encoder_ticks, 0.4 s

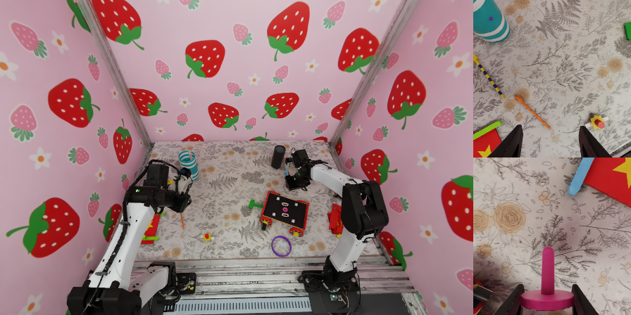R joints 12 105 73 -40 3 -3, 396 -231 64, 32 2 -95, 22 -97 5, 46. L joints -3 62 60 -59 13 24, 253 256 190, 45 -26 -86, -49 -87 0, 53. Camera -132 66 863, 67 -2 -74, -2 -100 1
2188,3242,2879,1598,2080,2015,46,2016,2756,2731,1375,2201,2317,53

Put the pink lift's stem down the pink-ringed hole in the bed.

2247,3217,2923,1481,2162,1834,0,2016,2756,2731,1375,2201,2317,53
